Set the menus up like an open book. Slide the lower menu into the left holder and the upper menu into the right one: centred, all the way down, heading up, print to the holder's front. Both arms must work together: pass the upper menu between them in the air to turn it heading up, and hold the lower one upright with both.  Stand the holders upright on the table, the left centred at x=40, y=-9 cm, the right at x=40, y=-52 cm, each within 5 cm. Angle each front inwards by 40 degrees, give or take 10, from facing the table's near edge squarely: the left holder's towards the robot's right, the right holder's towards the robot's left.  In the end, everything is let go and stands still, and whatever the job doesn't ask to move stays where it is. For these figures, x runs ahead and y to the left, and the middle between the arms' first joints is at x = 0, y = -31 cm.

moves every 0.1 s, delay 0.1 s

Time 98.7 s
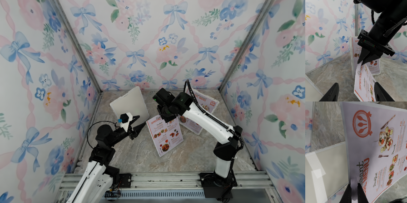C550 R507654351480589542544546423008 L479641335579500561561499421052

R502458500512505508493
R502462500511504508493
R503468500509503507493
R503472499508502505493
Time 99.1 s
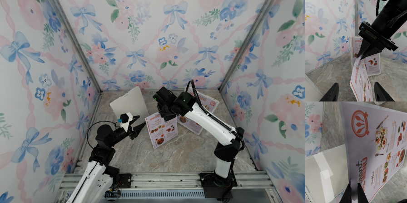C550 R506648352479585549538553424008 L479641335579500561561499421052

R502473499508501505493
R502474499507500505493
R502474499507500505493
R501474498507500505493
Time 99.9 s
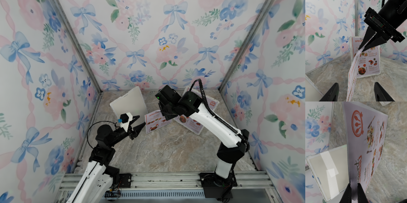C550 R507641351475580554534560427008 L479641335579500561561499421052

R498504503
R499505502
R499506501
R500506501
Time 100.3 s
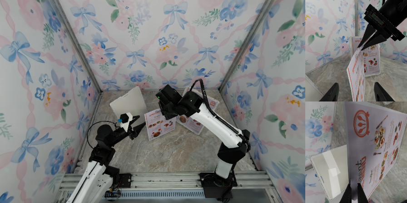C550 R507640351474579555533561428008 L479641335579500561561499421052

R500504501
R500503500
R499502500
hold
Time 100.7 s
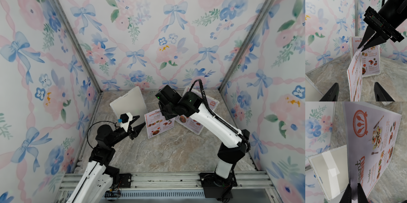C550 R507641351475580555534561428008 L479641335579500561561499421052

hold
hold
hold
hold
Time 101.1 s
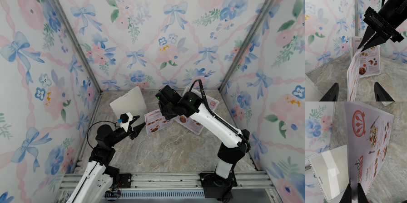C550 R507641351475580555534560428008 L479641335579500561561499421052

hold
L502499502500502500500
L504499505500504500500
L508498512500508500495
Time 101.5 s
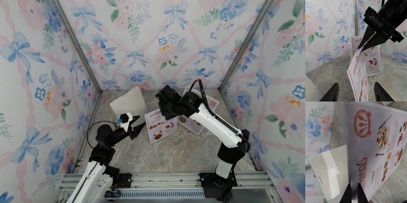C550 R507641351475580555534560428008 L479641335580501560560499420052

L511495518501511500495
L515489519503513499493
L518481516506514499495
L520477509508512498492
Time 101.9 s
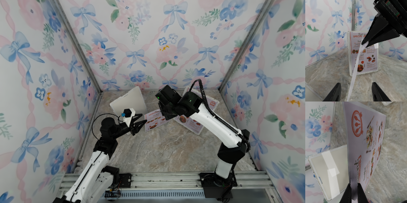C550 R507641351475580555534560428008 L482646342584506554554493416044

L519478506508509498494
L515480502508506498500
L514482502507505499494
L512485504506504499494
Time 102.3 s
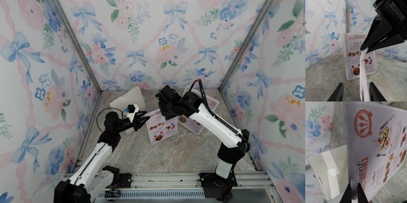C550 R507641351475580555534560428008 L486645345588504547547494412036

L512486504506503499500
L511487504505503499500
L509487503505502499500
L508486504505502499500
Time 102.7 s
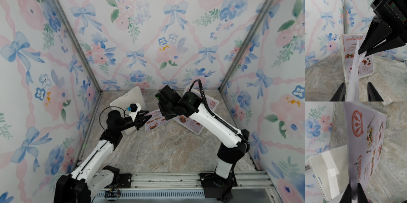C550 R507641351475580555534560428008 L489645346589504545545494411032

L509487504505502499500
L508487504505501499500
L506488503505501499500
L504488502505500499500
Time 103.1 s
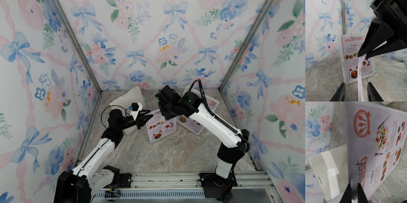C550 R507641351475580555534560428008 L491644347590503543543495410032

L503488502504500499500
L503488502504500500468
L503489502504500500468
L502491501503500500488
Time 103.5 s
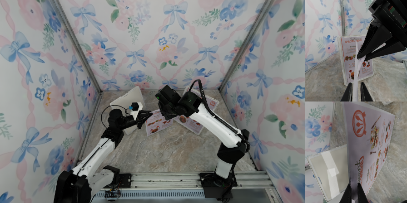C550 R507641351475580555534560428008 L491643347590503543543496410010

L501494501502500500493
L501495501502500500493
L500495501502500500493
L500495500
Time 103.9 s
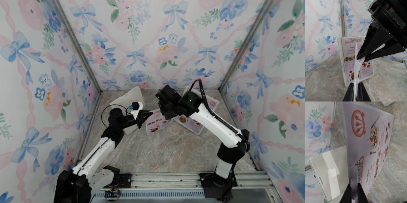C550 R507641352475580555534561428008 L492642347591503542543497410008

L500495499
L500496499
L500496499
L500496499
L500496499
L500496499
L500496499
L500496499
L500496500
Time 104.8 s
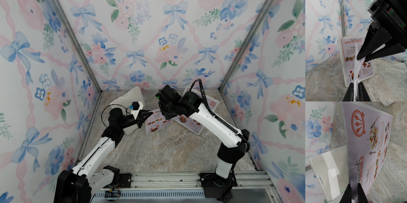C550 R507641352475580555534561428008 L492642348591503542543497410008

L500497500
L500497500
L500497500
L500497500
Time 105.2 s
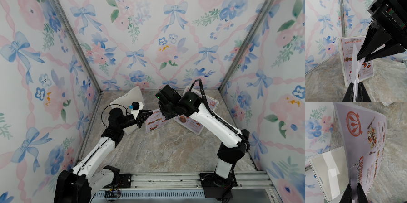C550 R507641352475579555534561428008 L492642348591503542543497410008

L500497500
L500497500
L500497500
L500498500
L500498499
L500498499
L500498500
L500498500
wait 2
